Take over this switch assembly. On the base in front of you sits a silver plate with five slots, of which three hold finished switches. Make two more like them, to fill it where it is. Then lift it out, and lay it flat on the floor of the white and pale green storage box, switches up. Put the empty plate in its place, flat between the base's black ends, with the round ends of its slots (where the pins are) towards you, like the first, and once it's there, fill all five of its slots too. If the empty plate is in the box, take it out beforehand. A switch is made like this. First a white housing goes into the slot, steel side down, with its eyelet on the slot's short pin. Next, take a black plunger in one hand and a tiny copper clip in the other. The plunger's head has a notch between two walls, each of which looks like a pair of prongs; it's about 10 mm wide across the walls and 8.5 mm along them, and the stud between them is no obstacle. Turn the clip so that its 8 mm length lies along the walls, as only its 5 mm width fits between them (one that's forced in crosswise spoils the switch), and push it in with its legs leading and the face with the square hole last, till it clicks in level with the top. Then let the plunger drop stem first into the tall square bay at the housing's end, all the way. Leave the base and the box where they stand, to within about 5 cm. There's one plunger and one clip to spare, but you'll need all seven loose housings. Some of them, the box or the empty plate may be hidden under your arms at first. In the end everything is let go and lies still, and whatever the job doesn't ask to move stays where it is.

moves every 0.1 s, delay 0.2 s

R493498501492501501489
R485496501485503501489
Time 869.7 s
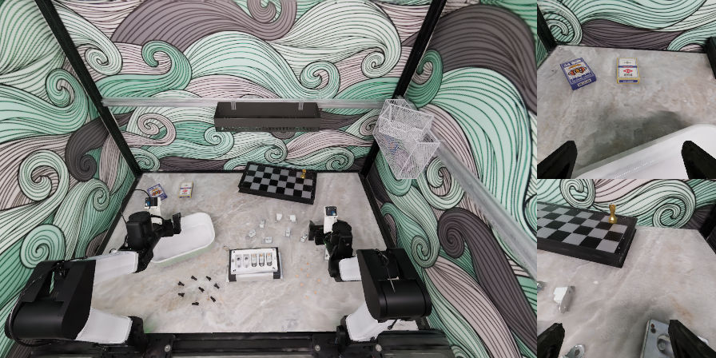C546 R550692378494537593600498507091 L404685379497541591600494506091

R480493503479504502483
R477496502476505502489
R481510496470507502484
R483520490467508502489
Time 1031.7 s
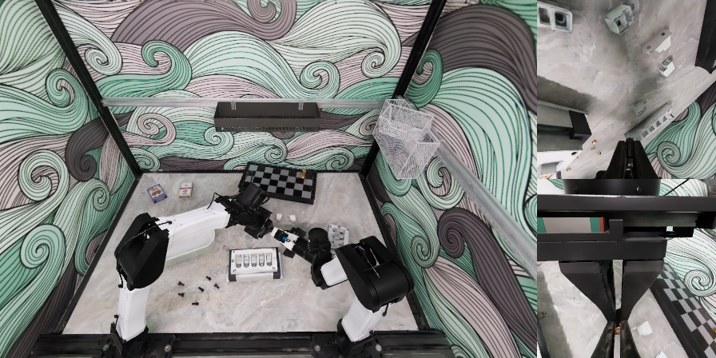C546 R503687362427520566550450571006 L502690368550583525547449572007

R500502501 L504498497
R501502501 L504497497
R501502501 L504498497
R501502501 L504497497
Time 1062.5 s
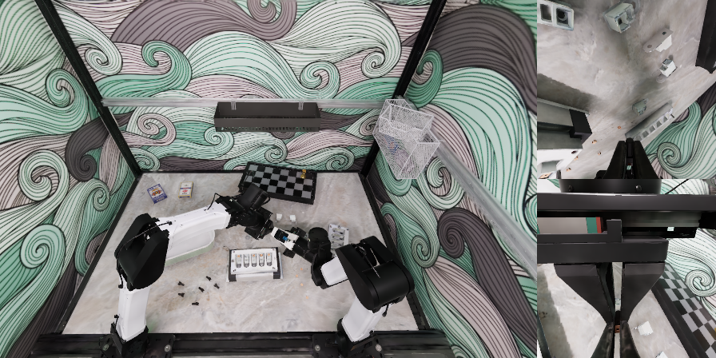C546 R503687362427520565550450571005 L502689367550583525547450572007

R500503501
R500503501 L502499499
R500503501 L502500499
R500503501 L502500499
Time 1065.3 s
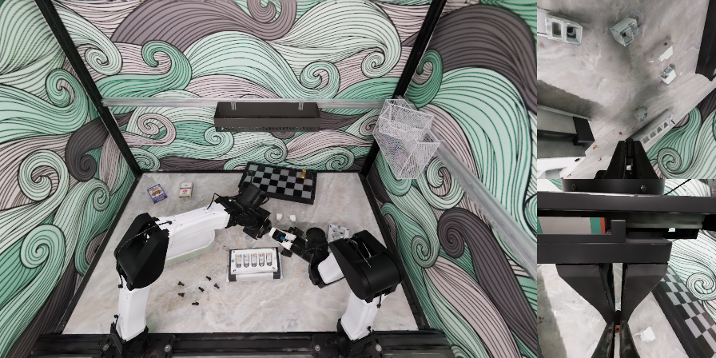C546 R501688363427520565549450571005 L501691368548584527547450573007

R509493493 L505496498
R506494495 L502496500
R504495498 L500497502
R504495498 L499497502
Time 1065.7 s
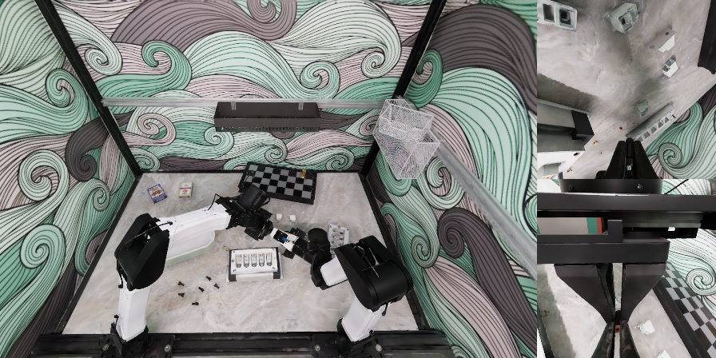C546 R503687362428521566550451571005 L502690367550583525547450572007

R504495498 L499497502
R503495498 L499497502
R502496497 L499498503
R501496498 L498498503
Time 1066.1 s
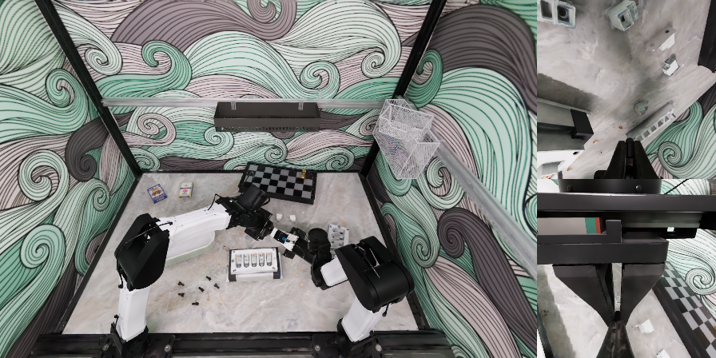C546 R503687361428521566550450571000 L503690366550583525548450572007

R500497498 L497499503
R499498499 L496500503
L496501503
L496501503
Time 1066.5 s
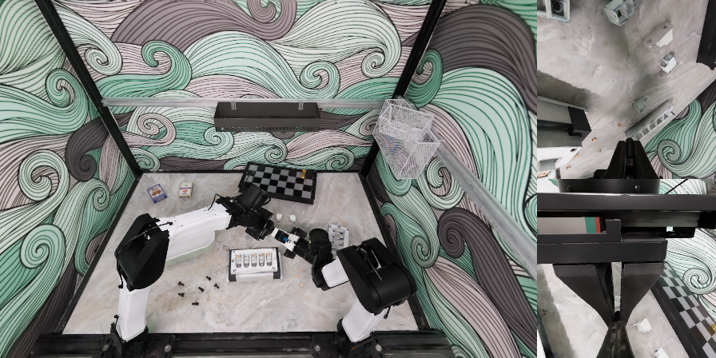C546 R504687361428521567551450570000 L504689366551582524547449572007

L496501503
L496501503
L496501503
L496501503
L498501501
R500500500 L500500500
R500500500500499500517
R500500501500499500517
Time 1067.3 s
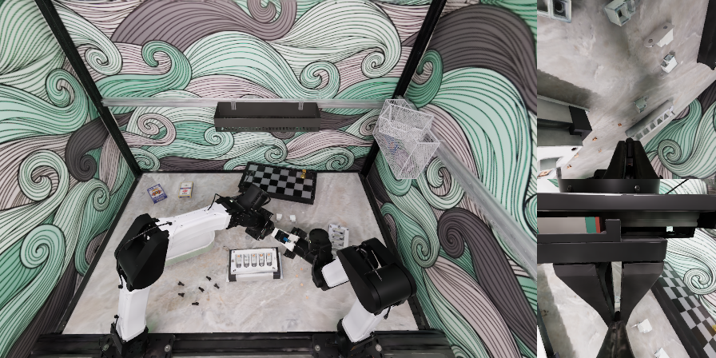C546 R504686361428521566551451571000 L503689366551583524548450572007

R500500501500500500513
L501499503
R499502500 L501499503
R500502500 L501499503
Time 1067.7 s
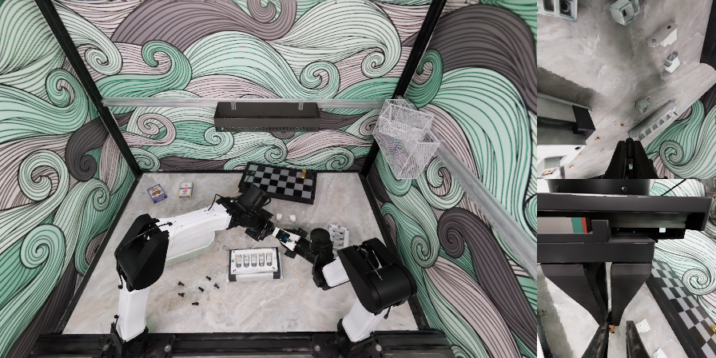C546 R504686361428520566551450570016 L503690365550583524548450572007

L501499503
L501499503
L501499503
L501499503
L501499503
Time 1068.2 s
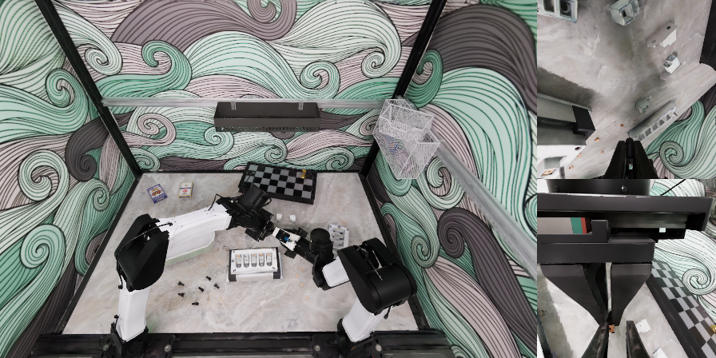C546 R504686362428520567551450570016 L503690366549583525548450572007

L501499503
L501499503
L501499503
L501499502
L501499502
R499502500 L501499502
R499502500 L501499502
R499502499
R499502499
R499502499
R500503498
R502503496
R502503496
R501503496
R501503496
R501503496
R501503496
R501503496
R501503496
R501503496
R501504496
R500504497
R500504497
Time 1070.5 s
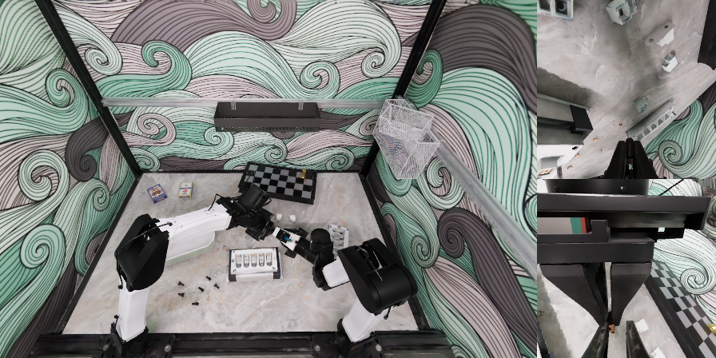C546 R505685362429519567552450569016 L504689366550583524548450572007

L495507498
L495507498
L495507498
L496507498
L496506498
L496506498
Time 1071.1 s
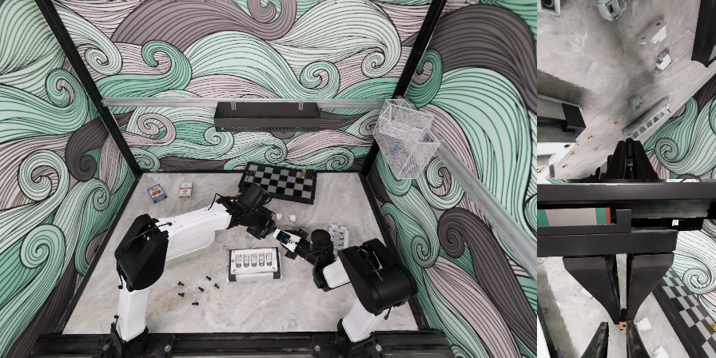C546 R505686361428520566551451570016 L505688367552582526547448571007

R501497503 L495507496498500502494
R501494504 L494508495497500503494
R501494504503501500500 L494508495497500503494
R501494504503501500500 L494508495497500503494
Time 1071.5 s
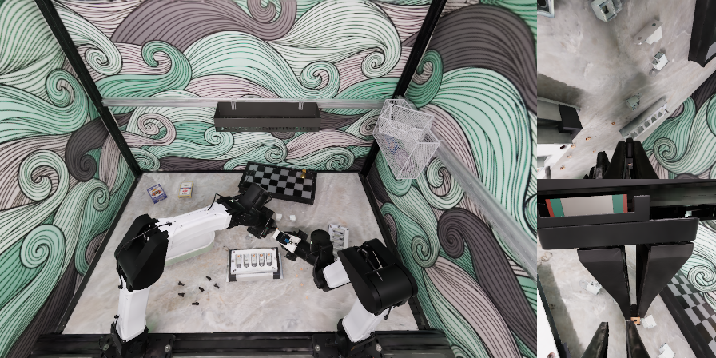C546 R505688360427522565550452572016 L505687367552581527546447571007

R502494505 L495508496498500503494
R502494506501500500500 L495507496498500502494
R503492507 L496505497
R503490508 L498502499
R504488508502500500500
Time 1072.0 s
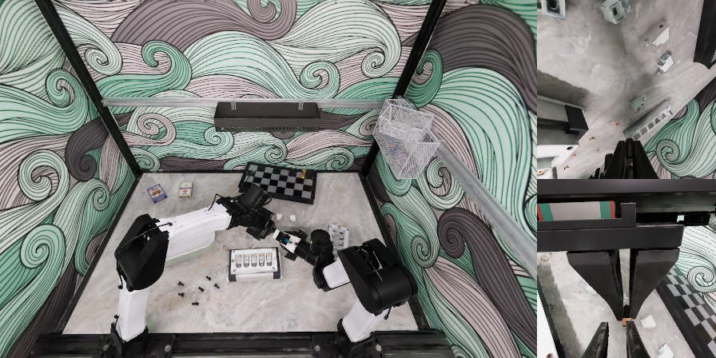C546 R504688360427522565550452572016 L504689366550583525547449572007

R505488509 L501498501
R503492508 L501498501
R501495507 L501498501
R501498505 L501498501
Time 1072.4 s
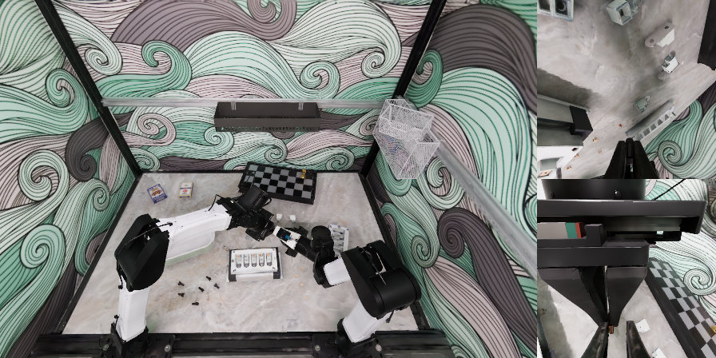C546 R505685362427521565550451571016 L504690366550583525547450572007

R501497504 L501498501
R501497504 L501498501
R502497504 L501498501
R502497504 L501498501
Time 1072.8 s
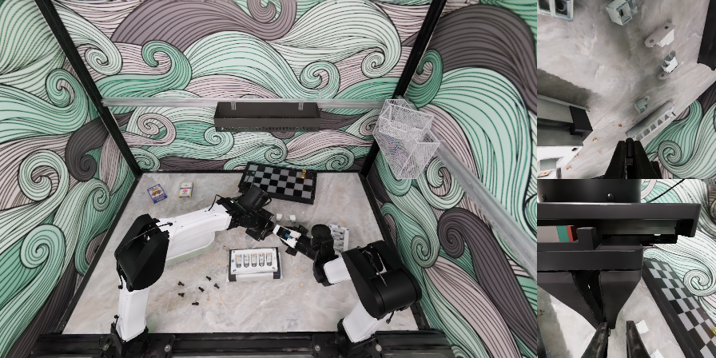C546 R505685363427522565549451572016 L504690366550583525547449572007

R502497504 L501498501
R502498503
R502498503
R501498502
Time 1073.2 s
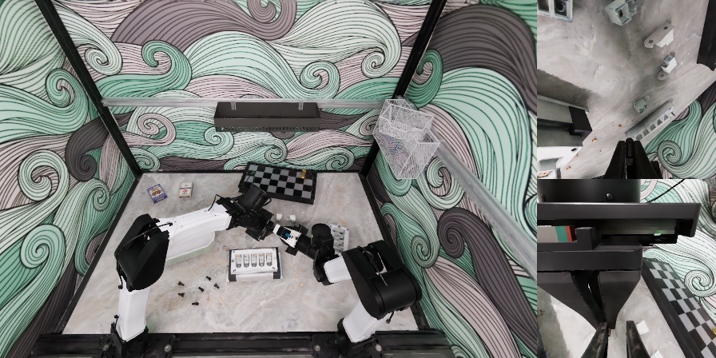C546 R505685363427522564549451572016 L504689366550583525547449572007

R501498502
R501498502
R501499502
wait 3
R500501499
R500504498
R499505496 L500501498
R499507495 L500501498
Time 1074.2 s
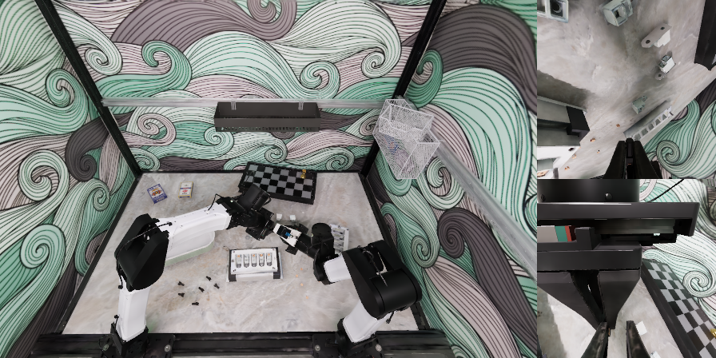C546 R505684363427521565549451572016 L504689367551582526547449572007

R499509493 L500501498
R499511492 L500501498
R498512494 L500501498
R498512496 L500501498
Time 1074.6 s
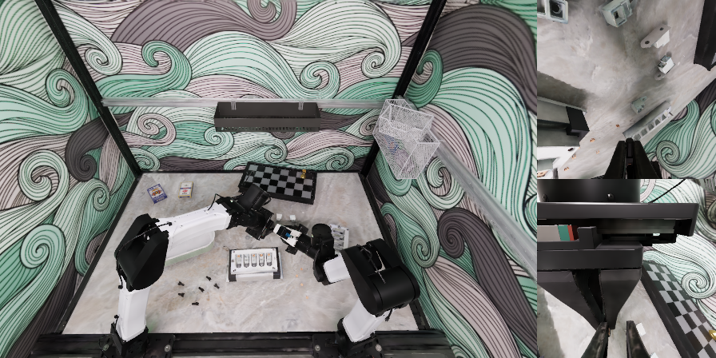C546 R505684363426519565550449571016 L504689367551582526547449572007

R498512497497502499500 L500501498
R499512496497502499500 L500501498
R499512496496502499500 L501501498
R500511496496502499500 L501501498
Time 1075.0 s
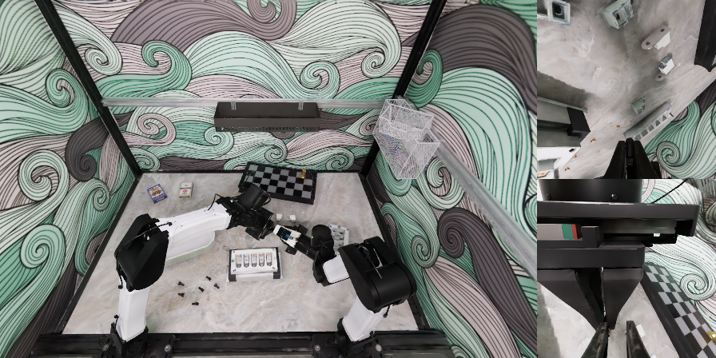C546 R504684364426518565550449570016 L503689367550583526547449572007

R500512496496501499500 L501501498
R501511496496501499500 L502500498
R501511496496501500500 L502500498
R501510497495501499500 L502500499
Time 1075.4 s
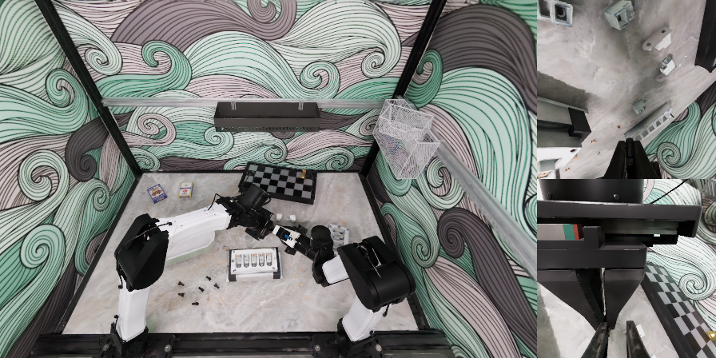C546 R504684363427517566550448569016 L503689367549583526547449572007

R501509498496500499500 L502499499
R501508498496500499500 L502498500
R501508499496500499500 L503497501
R501507499497500499500 L503497501
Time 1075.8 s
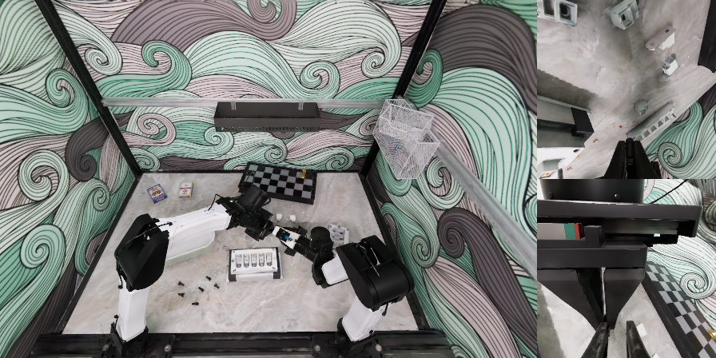C546 R504685363427518566551449569016 L503690366549583525547450573007

R501507499497500499500 L503497501
R501507498497500499500 L503497501
R500506498 L503497501
R500505499 L503497501
R501505499 L502497501
R501505499 L502497501
R500504499 L502497501
R500504498 L502497501
R500504499 L502497501
R500504499 L502497501
R500504499 L502497501
R500504499 L502497501
R500504499 L502497501
R500504499 L502497501
R500503499 L502497501
R500503499 L502497501
R500505498 L502497501
R500507497 L502497501
R500508496 L502497501
R500510495 L502497501
R500512494 L502497501
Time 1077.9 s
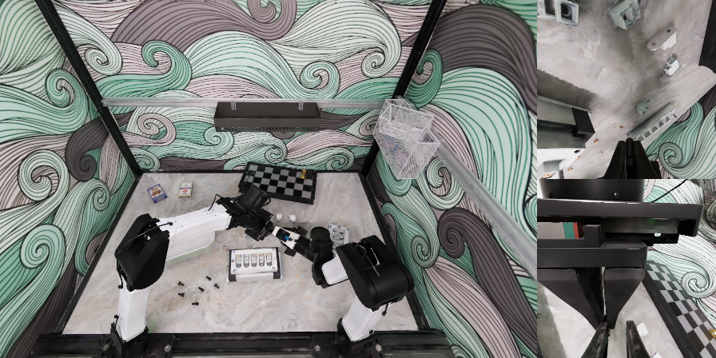C546 R504685363427518566551449570016 L503690366549583525548450573007

R499513493 L502497501
R498513495497500499500 L502497502
R497514497496500499500 L501496502
R497513497496500499500 L502496502
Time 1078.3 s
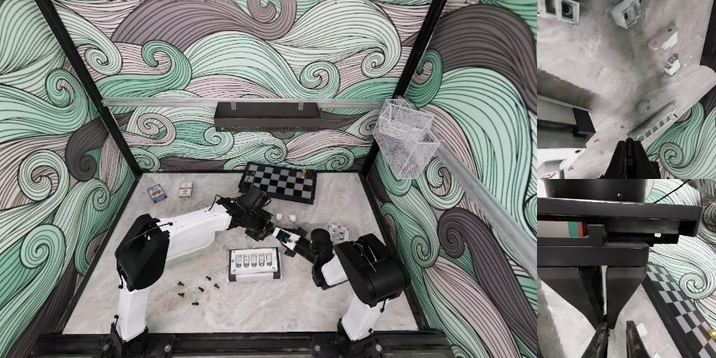C546 R504686362427516567551448568016 L503690366549584525548451573007

R497513497496500499500 L502496502
R498512496495500499500 L502495502
R498512496495500499500 L502495501
R498513496495499498500 L503496501
